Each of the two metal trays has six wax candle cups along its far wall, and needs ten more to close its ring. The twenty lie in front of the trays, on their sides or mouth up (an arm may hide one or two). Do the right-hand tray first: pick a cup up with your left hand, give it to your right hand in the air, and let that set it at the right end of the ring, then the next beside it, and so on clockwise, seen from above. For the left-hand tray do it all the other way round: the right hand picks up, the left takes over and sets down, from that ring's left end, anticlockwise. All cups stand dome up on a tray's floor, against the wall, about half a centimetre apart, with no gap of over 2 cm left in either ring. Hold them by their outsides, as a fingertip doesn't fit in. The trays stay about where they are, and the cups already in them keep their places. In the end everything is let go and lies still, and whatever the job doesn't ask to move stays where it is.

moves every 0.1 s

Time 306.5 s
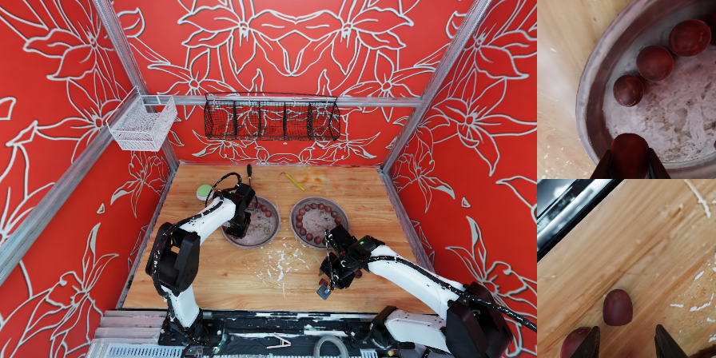C548 R551703312470595494428482567042 L473700356504599510529490595029

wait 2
R499507499496499498500 L500508500497500501500
R500514498493499496500 L501515499495501502500
R500517497491499495500 L501518499495501502500
R499515499492499495500 L501515500496501502500
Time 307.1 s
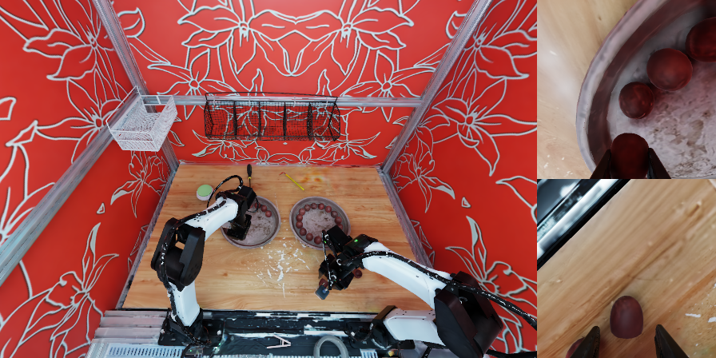C548 R552707311475596487427490568042 L472705355501600504529496596029

R497511501494499497500 L501510501497501501500
R497509502495499497500 L502509502
R498508501495499498500 L502508503498500501500
R498506501496499498500 L502505504
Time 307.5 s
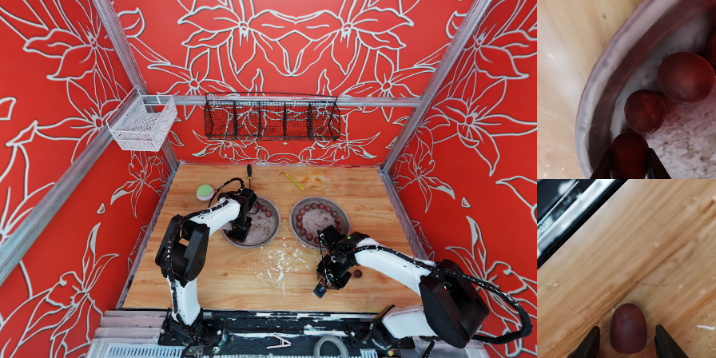C548 R551710311478596482427496568042 L472709354499600500529500596029

R498506501496500498500 L503504504499501500500
R499507501496500498500 L503504505
R499508500495500498500 L503504506500501500500
R499506500496499498500 L503502505
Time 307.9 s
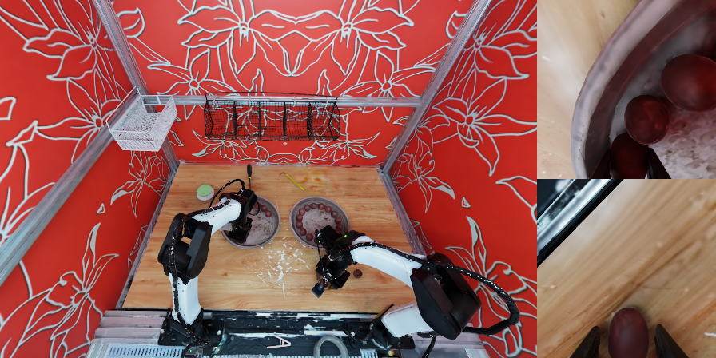C548 R551712311480596479427500568042 L472710355499600499529502596029

R499503500 L503501504
L502500504
L502499503
L502499503
L502499503
